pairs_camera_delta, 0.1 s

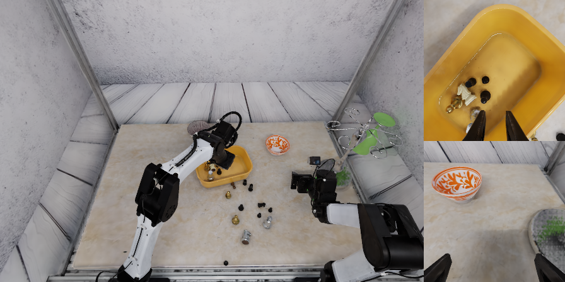R 383 137 943, 7 -35 93, 100 0 -8, 96. L 51 90 965, 23 35 91, 83 41 -36, 22. Camera 887, -1 -66 -76

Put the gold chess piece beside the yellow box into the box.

R: position x=+0 y=+0 z=+0 | L: position x=+10 y=+42 z=-73 rotation rx=-2.4 ry=+2.8 rz=+6.2 grip=+9
